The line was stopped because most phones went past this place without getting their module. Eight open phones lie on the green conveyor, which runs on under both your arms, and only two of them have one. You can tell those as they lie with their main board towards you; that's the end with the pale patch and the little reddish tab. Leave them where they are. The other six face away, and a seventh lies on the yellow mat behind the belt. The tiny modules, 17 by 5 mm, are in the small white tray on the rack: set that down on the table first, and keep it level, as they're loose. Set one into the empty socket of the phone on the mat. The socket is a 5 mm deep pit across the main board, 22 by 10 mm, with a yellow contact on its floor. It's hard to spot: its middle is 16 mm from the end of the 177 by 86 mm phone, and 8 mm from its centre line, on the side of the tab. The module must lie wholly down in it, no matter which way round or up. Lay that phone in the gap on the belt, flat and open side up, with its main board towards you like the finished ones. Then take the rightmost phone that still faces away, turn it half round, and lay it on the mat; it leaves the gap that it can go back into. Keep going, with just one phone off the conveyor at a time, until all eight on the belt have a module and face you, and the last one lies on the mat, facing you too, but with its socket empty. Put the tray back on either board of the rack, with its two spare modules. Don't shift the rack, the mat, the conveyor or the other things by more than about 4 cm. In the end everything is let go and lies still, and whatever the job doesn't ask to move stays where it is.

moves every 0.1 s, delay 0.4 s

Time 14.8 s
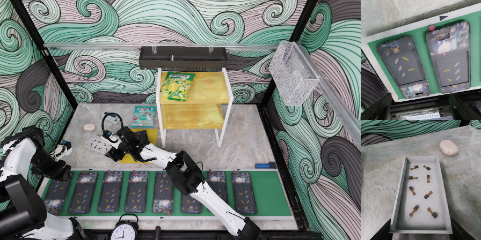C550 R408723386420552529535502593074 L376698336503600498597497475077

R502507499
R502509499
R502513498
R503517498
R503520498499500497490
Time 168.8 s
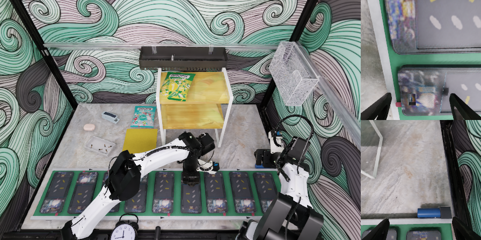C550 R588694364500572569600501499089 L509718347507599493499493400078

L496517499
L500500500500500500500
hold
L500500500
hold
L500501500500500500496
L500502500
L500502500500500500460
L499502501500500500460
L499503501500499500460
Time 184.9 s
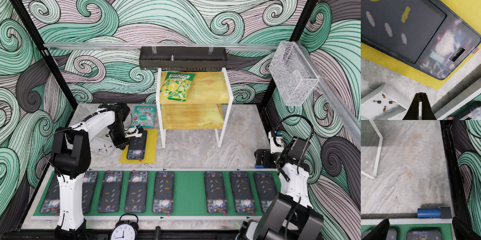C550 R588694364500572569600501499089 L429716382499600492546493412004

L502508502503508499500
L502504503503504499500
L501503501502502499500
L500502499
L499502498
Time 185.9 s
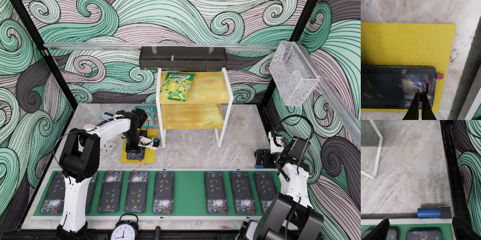C550 R588694364500572569600501499089 L444721379499600496502496400004

L501496501
L500496501
L500495500
L500496500
L500496500
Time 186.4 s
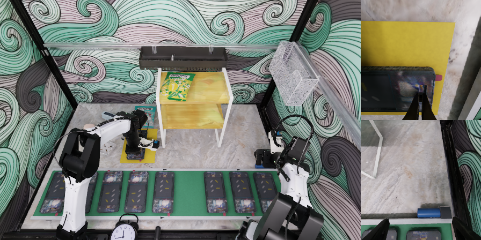C550 R588694364500572569600501499089 L443722378499600495502495400004

L501496501
L501496501
L500498500
hold
hold
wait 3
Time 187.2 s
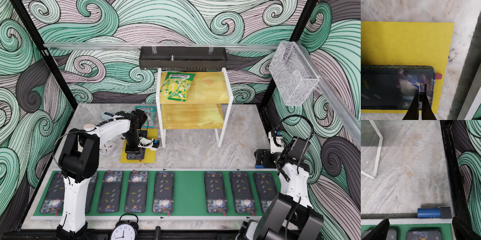C550 R588694364500572569600501499089 L443721378499600496502496400004

L500502499
L501504498
L501506498
L501507499
L501505501
L501504501
L501503502
L501502501
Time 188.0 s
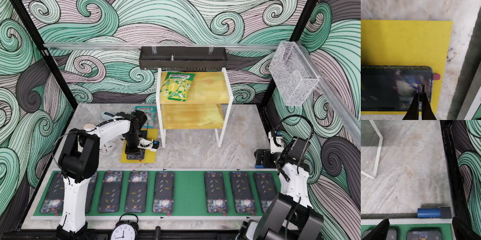C550 R588694364500572569600501499089 L443722377499600495502495400004

L501501502
L501500502
hold
hold
hold
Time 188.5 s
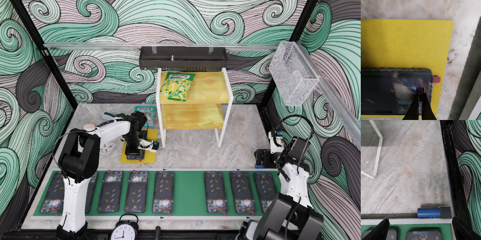C550 R588694364500572569600501499089 L443723377499600496502496400004

L502500501
L503501501
L503500501
L503501501
L502501501
L502500501
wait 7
L500502499
L499502499
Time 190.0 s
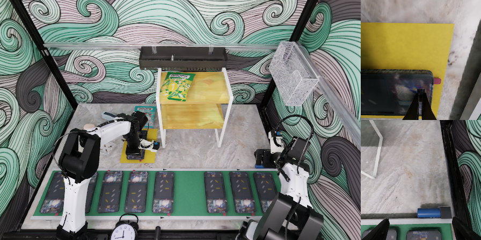C550 R588694364500572569600501499089 L444723378499600497502497400004

L500502499499501500514
L500502499499501500513
L499502499499501500508
L499503499
L499503499
L499502499
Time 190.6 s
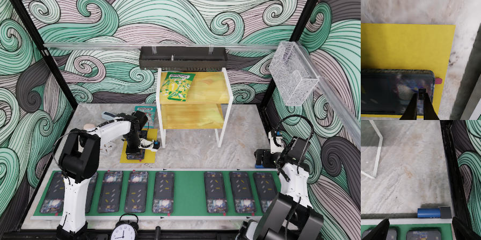C550 R588694364500572569600501499089 L444723378499600497502497400008

L499500499499501501505
L499497499499501501505
L499494499500501501511
L499493499500501501509
L499494498500501501505
L498492501501501500516
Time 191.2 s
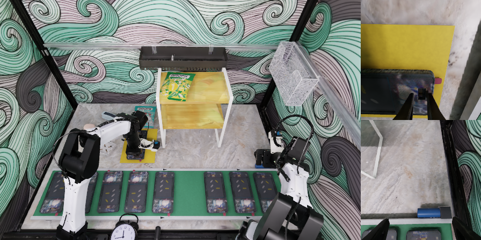C550 R588694364500572569600501499089 L444723378500600497502497400019

L497492504502500499516
L495492506503500498530
L495492508504501498522
L495492509504501498512
L494493510505500497513
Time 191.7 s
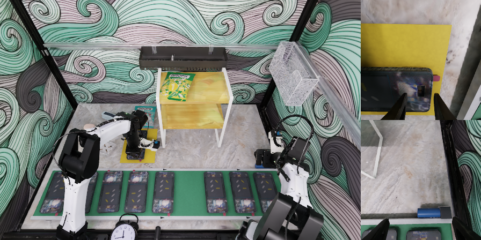C550 R588694364500572569600501499089 L444722378499600496502496400040

L495495510505500497513
L496498509505500497508
L497501506504500498500
L498501503503500499500
L498502502
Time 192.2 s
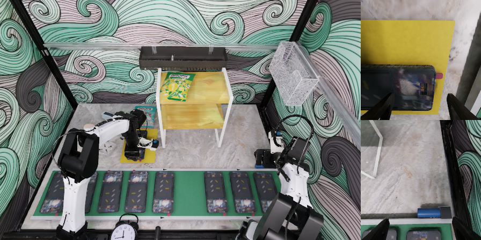C550 R588694364500572569600501499089 L443721379500600497501497400074

L498504502
L497503501
L497502500
L498501501
L497500500
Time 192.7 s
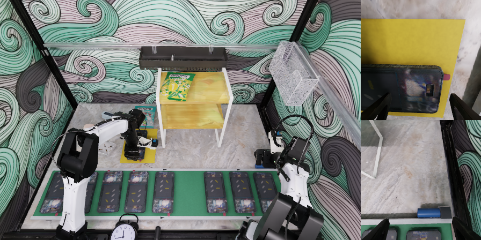C550 R588694364500572569600501499089 L442723381502600499501499400078

L497500500
L497500500
L497502501
L498503502
L499502502
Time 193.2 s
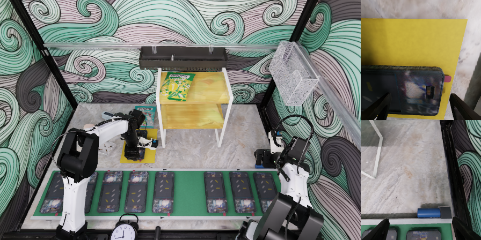C550 R588694364500572569600501499089 L442723381502600499501499400078

L500500500500500500500
hold
hold
hold
L500501501500500500496
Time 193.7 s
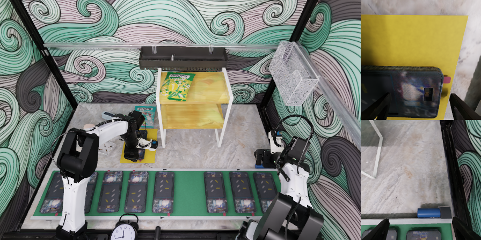C550 R588694364500572569600501499089 L442725380502600499501499400078

L500503501
L500502501500500500460
L500502500500500500460
L500502499500500500460
L500503499499500500460
L499503498499500500460
L499503498
L499494498
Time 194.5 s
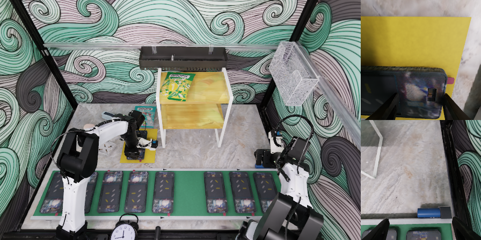C550 R588694364500572569600501499089 L442724381502600500501500400058

L499485498
L500471499
L500458499
L502447498
L503443495
L508450474
L515458457
L523470435
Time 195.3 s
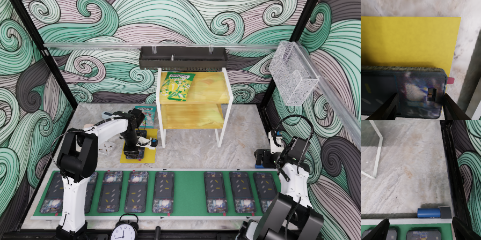C550 R588694364500572569600501499089 L442720380501600497501497400058

L529481424
L532487423503497499490
L533489428505495498490
L542489436506494497490
L550490442506493497490
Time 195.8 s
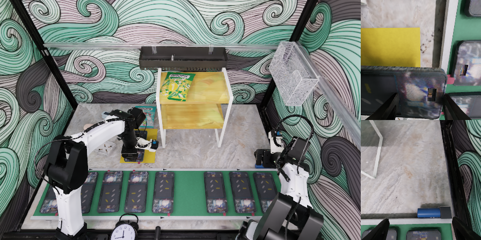C550 R588694364500572569600501499089 L446708365501600496498496400058

L564492456506492497490
L571494466505491498490
L579494477504490498490
L583495483504490498490
L578497484503491499490
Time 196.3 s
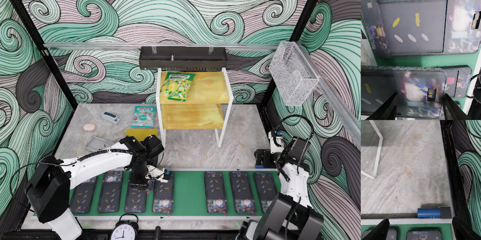C550 R588694364500572569600501499089 L462706333500600496493496400058

L572497484503492500490
L553503488503493501490
L537509492503493502490
L514516497503494503490
L505520503503495502490
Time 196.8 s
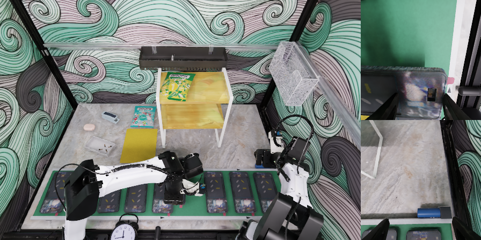C550 R588694364500572569600501499089 L496707321504600498495498400058

L502517505504496501490
L502517505504497500490
L504511506504497500490
L504507506504498500490
L504503506504498500490
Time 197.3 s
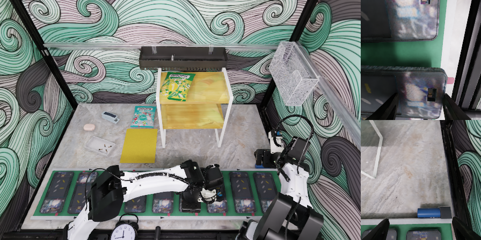C550 R588694364500572569600501499089 L507712316502600497498497400058

L504501505504498500490
L503501505504498500490
L503501505504498500490
L503500504504498500490
L502499503
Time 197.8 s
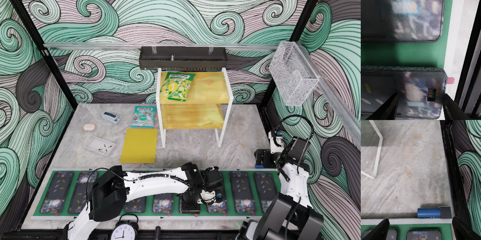C550 R588694364500572569600501499089 L507716317502600497499497400058

L502499502
L502498501
L502498500
L502498500
L502498500
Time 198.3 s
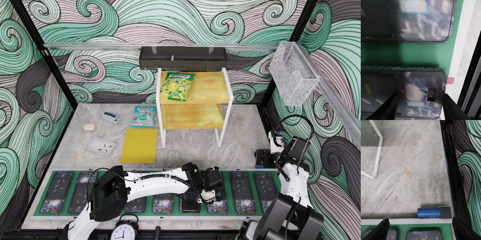C550 R588694364500572569600501499089 L507716318501600500501500400058

L502499499
hold
hold
hold
hold
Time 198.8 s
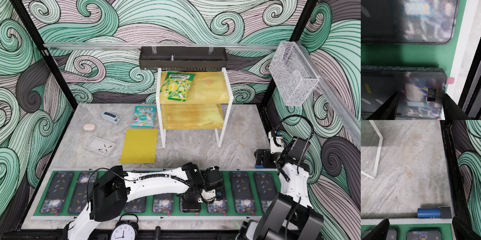C550 R588694364500572569600501499089 L507716319502600501502501400058

hold
L499502500
L499505500
L499508500499501500490
L499510500
L498511499
L496513498
L495514497
L495515498
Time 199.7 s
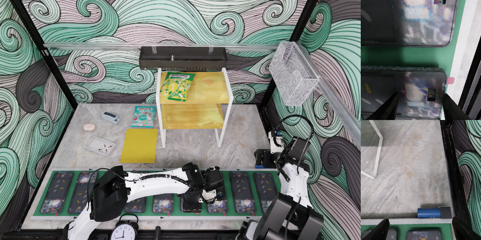C550 R588694364500572569600501499089 L508716319503600501502501400058

L496515498
L496515498
L500500500500500500490
hold
hold
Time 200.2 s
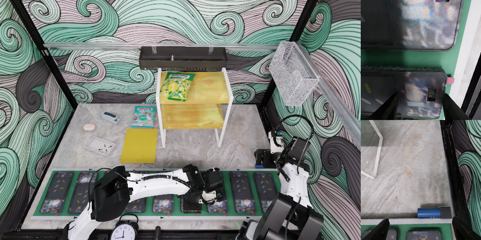C550 R588694364500572569600501499089 L508719319503600501502501400058

hold
L500500501500500500515
L500500500500500500515
L500500500500500500513
hold
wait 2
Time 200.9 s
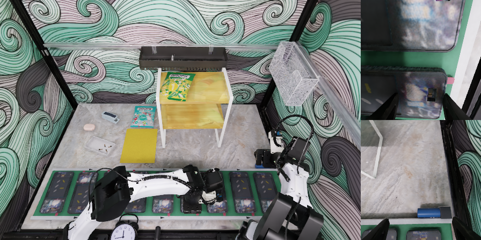C550 R588694364500572569600501499089 L509719319503600502502502400064

L499494499
L499486499
L499478500
L497473500
L482477505
L468482510498501502500
L445485521497501502500
L430484532497501501500
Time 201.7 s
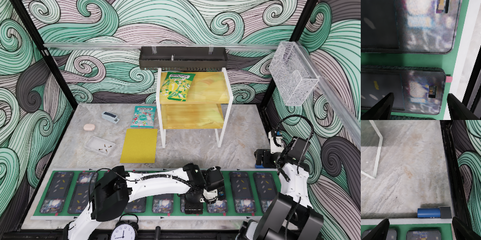C550 R588694364500572569600501499089 L510716319504600502502502400071

L422485537496501499500
L424487537496503498500
L427490534496505497506
L428493532496507498506
L432494529496508498505
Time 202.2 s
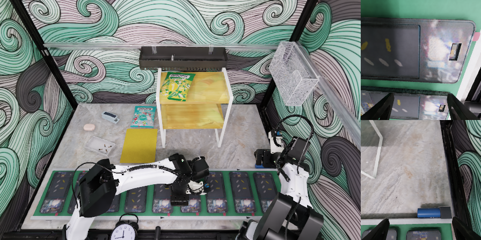C550 R588694364500572569600501499089 L492713327498600499505500400071

L436495526496508498500
L454500516496508497500
L470505506497508497500
L488508497498507497500
L498509494498506497500
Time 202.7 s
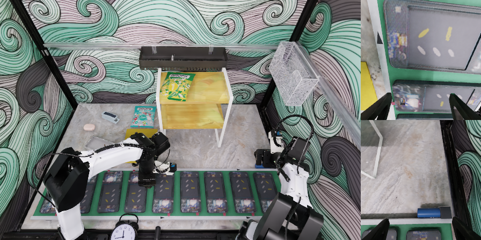C550 R588694364500572569600501499089 L461711344497600495508496400077

L502505494499504496500
L502502495499503496500
L502501493498503497500
L501499493498502498500
L501499492498502498500
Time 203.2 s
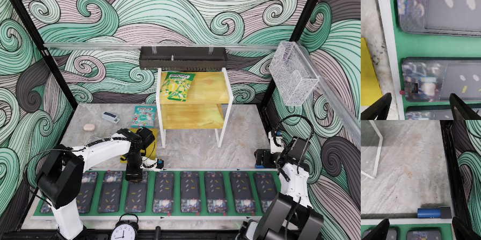C550 R588694364500572569600501499089 L450714348496600493504494400077

L501499492498502498500
L500499493498501498500
L500497496
L501496498
L501497499
